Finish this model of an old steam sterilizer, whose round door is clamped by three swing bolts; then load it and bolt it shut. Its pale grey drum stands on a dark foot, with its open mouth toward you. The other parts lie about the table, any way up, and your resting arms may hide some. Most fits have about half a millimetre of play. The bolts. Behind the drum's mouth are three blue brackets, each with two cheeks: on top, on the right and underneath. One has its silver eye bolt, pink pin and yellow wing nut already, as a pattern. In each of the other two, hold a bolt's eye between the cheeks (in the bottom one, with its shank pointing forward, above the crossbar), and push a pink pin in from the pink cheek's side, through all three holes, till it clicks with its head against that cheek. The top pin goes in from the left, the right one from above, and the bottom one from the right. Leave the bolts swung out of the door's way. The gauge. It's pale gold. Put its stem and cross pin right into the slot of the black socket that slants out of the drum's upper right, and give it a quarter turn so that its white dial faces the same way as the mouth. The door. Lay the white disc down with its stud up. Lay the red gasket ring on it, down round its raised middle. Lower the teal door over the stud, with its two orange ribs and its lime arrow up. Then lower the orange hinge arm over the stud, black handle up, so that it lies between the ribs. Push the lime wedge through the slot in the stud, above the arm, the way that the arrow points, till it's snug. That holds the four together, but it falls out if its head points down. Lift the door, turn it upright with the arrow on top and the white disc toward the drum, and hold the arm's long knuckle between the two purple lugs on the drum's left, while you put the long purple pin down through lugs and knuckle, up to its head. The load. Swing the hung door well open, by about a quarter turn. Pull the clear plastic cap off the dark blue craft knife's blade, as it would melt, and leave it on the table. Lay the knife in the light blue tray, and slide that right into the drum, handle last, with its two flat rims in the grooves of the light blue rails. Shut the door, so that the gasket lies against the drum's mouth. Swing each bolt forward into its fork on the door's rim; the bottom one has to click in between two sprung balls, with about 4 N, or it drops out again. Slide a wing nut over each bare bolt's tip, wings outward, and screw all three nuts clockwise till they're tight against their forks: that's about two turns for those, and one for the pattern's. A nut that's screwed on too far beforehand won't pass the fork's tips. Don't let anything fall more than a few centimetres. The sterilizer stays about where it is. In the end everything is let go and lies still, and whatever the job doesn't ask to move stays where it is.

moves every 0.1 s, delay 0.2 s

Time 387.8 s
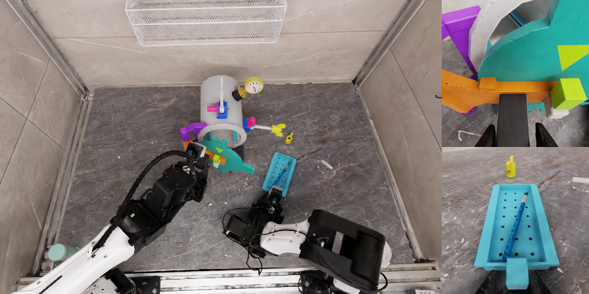C563 R541707311536539584592502460033 L485661319537553576590500456034

R504497501503499497500 L502498508
R503497501503500498500 L502496507
R503497501503500498500 L502494506503500498500
R503497501503500498500 L502494506503500498500
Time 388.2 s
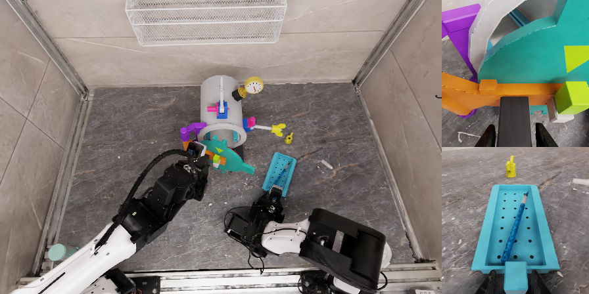C563 R541707311536539585592500460033 L485662320537553576590500456034

R503497500503500498500 L502495506502500498500
R503498500 L502496505
L502497504
L502497502
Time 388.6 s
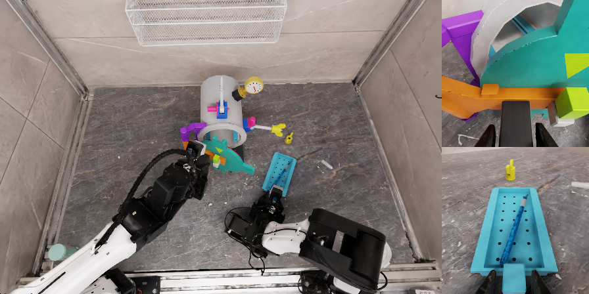C563 R542707312537537585592500460033 L485661321537552577590500457034

L501496501
L501496501
L500497501
L500497501
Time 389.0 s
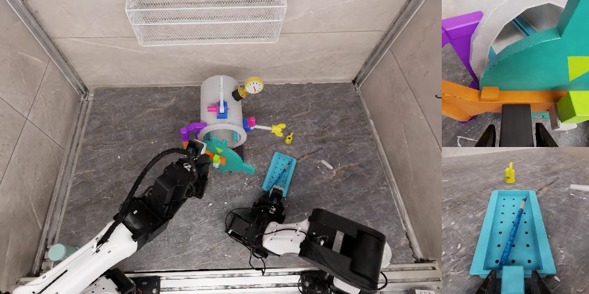C563 R542706312537535586592500460033 L485662321537552577590500456034

L500497501
L501497500
L501497500
L501497500
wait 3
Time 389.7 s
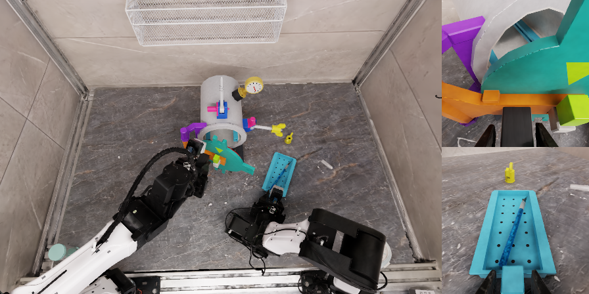C563 R542706312537535586592500460033 L485661321538551577590500456034

hold
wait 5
R500500500499500500476 L499501500500500500478
R500500500499500500476 L499501500500500500478
R500500500499500500488 L499501500500500500488
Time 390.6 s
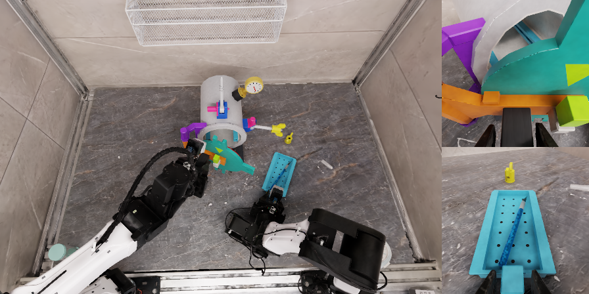C563 R542706312537535586592500460027 L485660321538551577590500456030

R499500500500500500492 L499501499500500501490
R499500500500500500492 L499501499500500501490
R499500500500500500492 L499501500500500501490
R503495498498500498490 L501502498499502500490
R506490497497500495490 L504503496498504500490
R502481497497500497490 L507503491497510500490
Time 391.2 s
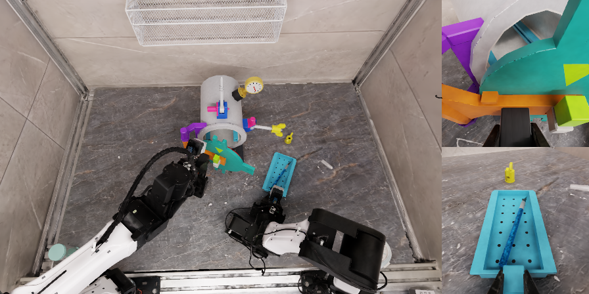C563 R542706312537535586592500460018 L485660321538551577590499456024

R497473499 L509504488497516500490
R488472500499499503490 L506505484497523500490
R482475500499499504490 L504506480497528500490
R478482498497499502490 L501507478498532500490
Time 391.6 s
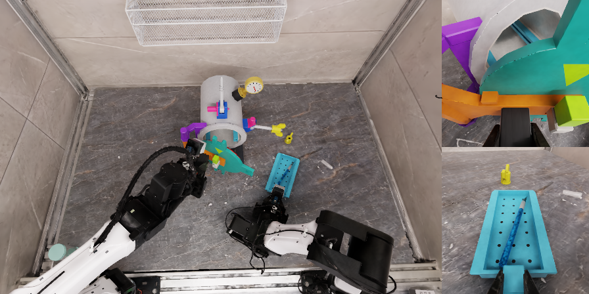C563 R544703311539537584592493460018 L485660321541552575588499452024

R475485495496498501490 L499507477499534500490
R467485493496497501490 L497508477498535500490
R463486492495497501490 L496509476498534500490
R473491493496498500490 L500508478498527499490
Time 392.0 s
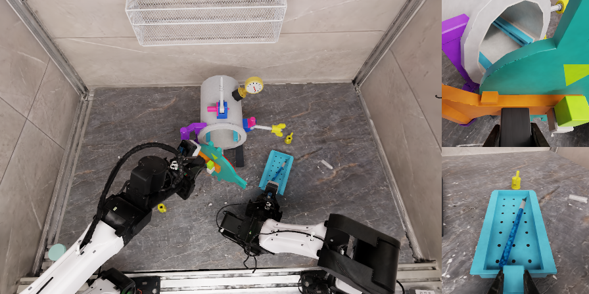C563 R537697310537540584592494462018 L482660319558553563574498433024

R476490493497499501490 L498508478496526500490
R478489492498499501490 L494509478495527500490
R476488491498499501490 L491509478495530500490
R476488491 L490509478495530500490
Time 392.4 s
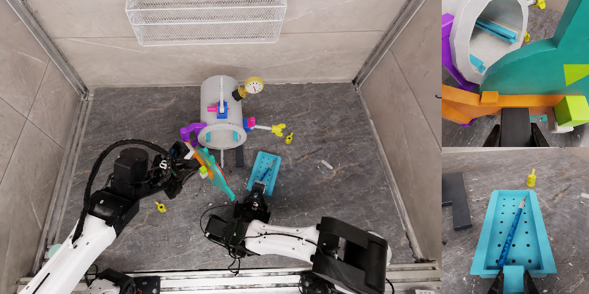C563 R527695308534544583593493465018 L478660317570552550558499419024

R482489491498500500490 L489508479494528500490
R486490491498500499490 L488508480494527499490
R487489490497500499490 L488507482494525499490
R486488490 L489506482494523499490
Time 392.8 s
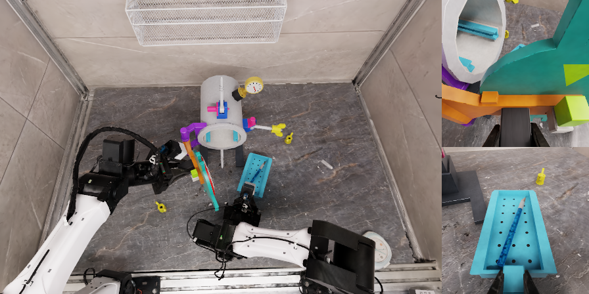C563 R519692306532546583594493467018 L474660317580552530536499407024

R486489489498499500490 L489505484494521499490
R486489489 L489504485495520499490
R488489489 L490503491496519499490
R487489490499500499490 L490502496498517499490
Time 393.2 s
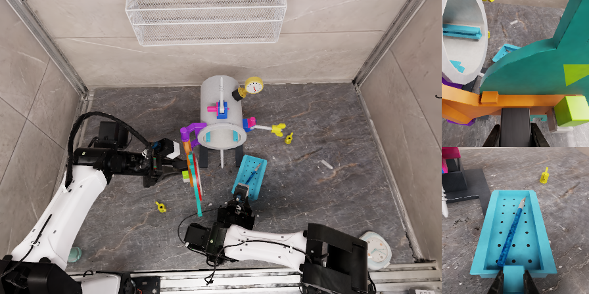C563 R515689303532548582594493468018 L471660317584552513515499401024

R489490491 L492502498499513499490
R491490491498500499490 L494502501501510499490
R493490491 L496502500501506499490
R493489490 L497502500500503499490
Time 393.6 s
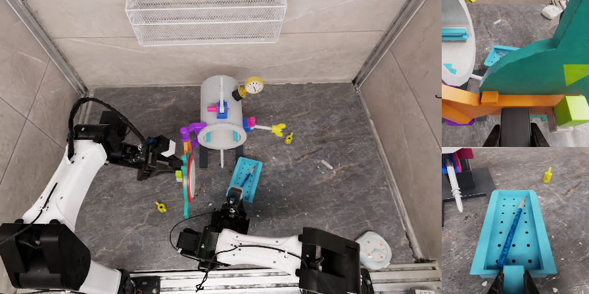C563 R511687301531549582595492469018 L468660318585552499500499400024

R492489490499500498490 L498502499
R492489489 L499502500
R493489490499500498490 L499502500
R494489489 L499502500
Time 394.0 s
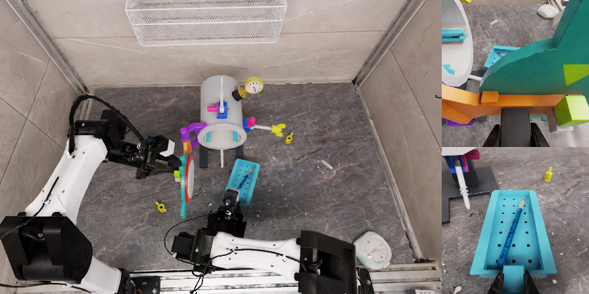C563 R508685298531550581595491469018 L468660318585552497497499400024

R492489490499500499490 L499502500
R489489491499499500490 L499501501
R488490493500497501490
R488490495501496502490
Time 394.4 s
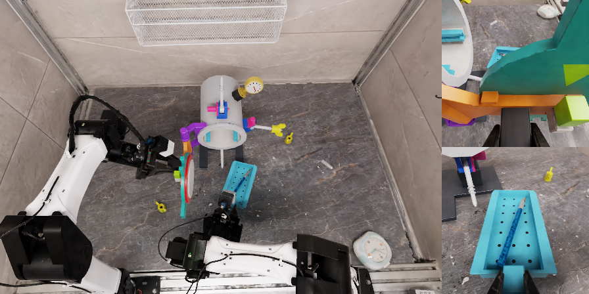C563 R505683296531550581595491469018 L468660318586552496496499400024

R490489497502495502490
R490487499502493503490
R490484501503492504490
R491481502504491504490
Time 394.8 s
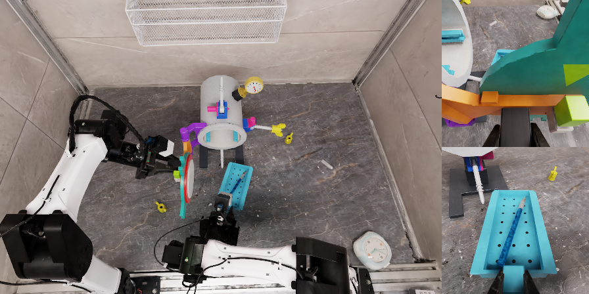C563 R503682294528551581596491472018 L468660318586551496496499400024

R492477502505490504490
R491474502507490505490
R491473503508490504490
R491472503509490504490
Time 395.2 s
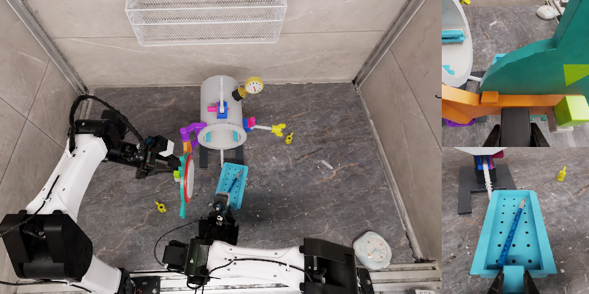C563 R501682295522552582597493478018 L468660318586551496496499400024

R492471504509491504490
R493471504509491505490
R493470504510492505490
R493469503510492505490
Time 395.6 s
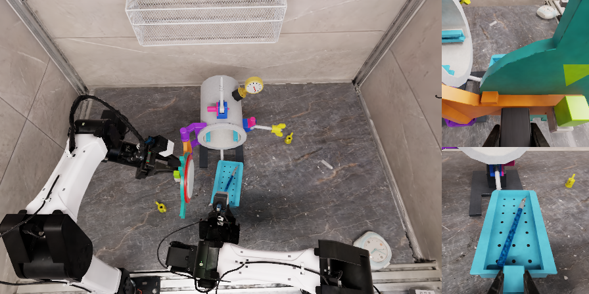C563 R500679295515551585599495486018 L468660318586551496496499400024

R493468503511492505490
R494468502511492505490
R496468502511493505490
R496469502511495505490
